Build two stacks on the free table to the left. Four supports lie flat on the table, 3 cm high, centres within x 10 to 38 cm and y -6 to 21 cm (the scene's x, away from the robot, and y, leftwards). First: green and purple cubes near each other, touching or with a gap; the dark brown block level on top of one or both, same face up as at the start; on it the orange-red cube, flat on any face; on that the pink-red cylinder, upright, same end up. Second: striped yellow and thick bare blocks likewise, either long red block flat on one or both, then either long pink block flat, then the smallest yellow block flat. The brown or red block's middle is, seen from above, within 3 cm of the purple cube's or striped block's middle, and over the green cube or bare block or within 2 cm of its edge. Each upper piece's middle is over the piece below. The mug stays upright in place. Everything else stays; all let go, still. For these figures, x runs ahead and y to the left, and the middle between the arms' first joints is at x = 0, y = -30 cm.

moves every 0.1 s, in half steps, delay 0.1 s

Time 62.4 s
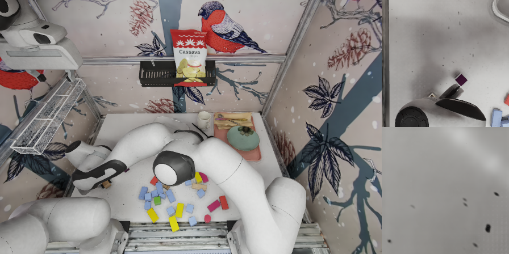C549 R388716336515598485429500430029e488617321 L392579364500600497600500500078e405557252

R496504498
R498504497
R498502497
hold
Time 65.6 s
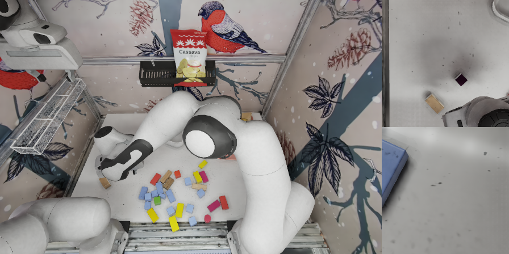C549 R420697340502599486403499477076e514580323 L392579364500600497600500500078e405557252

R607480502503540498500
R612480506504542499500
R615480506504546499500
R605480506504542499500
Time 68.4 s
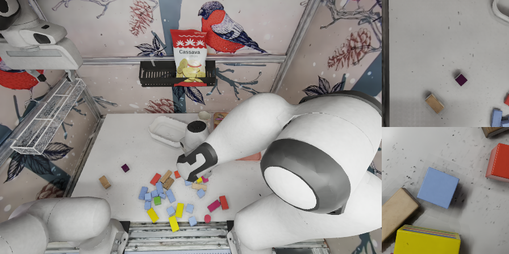C549 R502691350500600499444501583076e547555288 L392579364500600497600500500078e405557252

R542486499504522502500
R539486498502520503500
R537488499501518502500
R537488499501518502500
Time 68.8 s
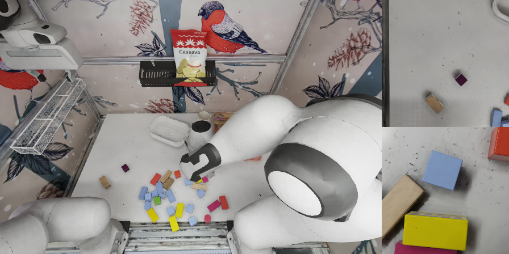C549 R505691350500600499449501586076e548555286 L392579364500600497600500500078e405557252

R537488499501518502500
R533488497501516502500
R526488495501512502500
R521488494502510503500
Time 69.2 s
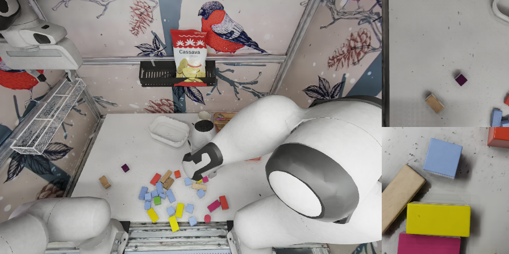C549 R508691351501600499453501588076e549555285 L392579364500600497600500500078e405557252

R518488494502510503500
R516488495502510503500
R516488495502510503500
R515488496501508502500
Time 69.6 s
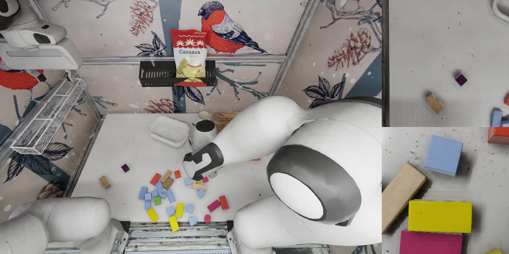C549 R509690351500600500455500589076e549554284 L392579364500600497600500500078e405557252

R509490496
R504494495
R499498496
R495502496
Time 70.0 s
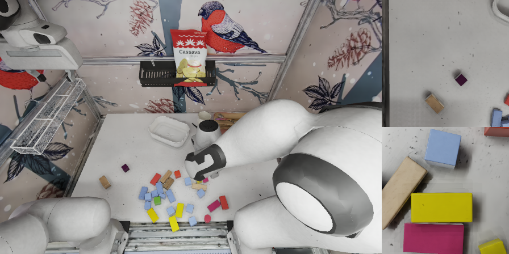C549 R511689351500600501457499590076e550554281 L392579364500600497600500500078e405557252

R495502496
R494504499
R496502501
R497502502
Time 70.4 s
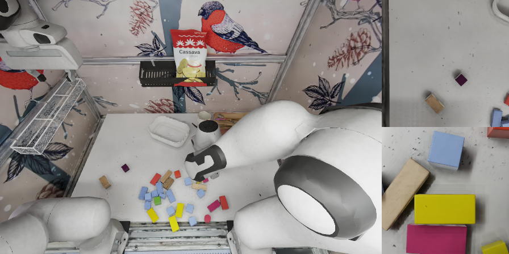C549 R510689350500600501457499590076e550554280 L392579364500600497600500500078e405557252

R497502502
R496502505
R495502504
R495502504
R497502502
R498504501
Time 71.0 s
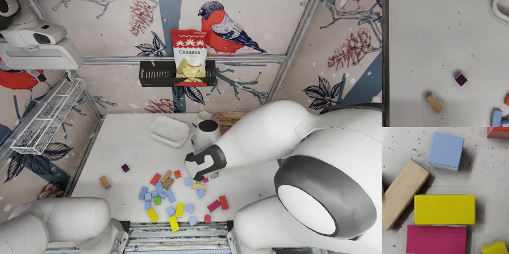C549 R510688350500600500457500590076e550554281 L392579364500600497600500500078e405557252

R498504501
R498504501
R492520499
R486536495
R476560491
R466580488
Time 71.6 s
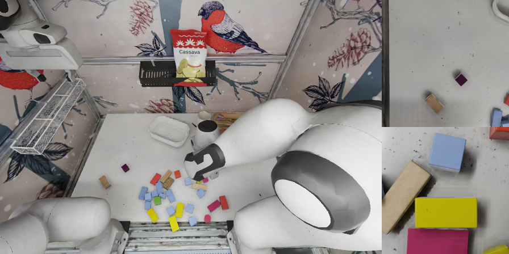C549 R509691349499600499457501590076e549555285 L392579364500600497600500500078e405557252

R467576490
R471580492
R479574498
R485560504
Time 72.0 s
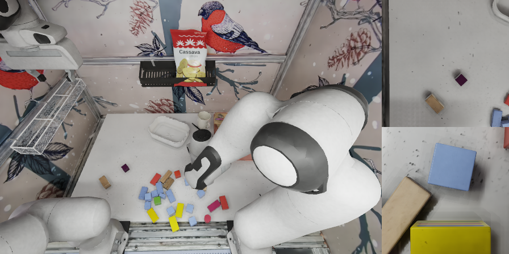C549 R505702347501600499457501590076e544557299 L392579364500600497600500500078e405557252

R492554506
R493546508
R491536504
R488522501
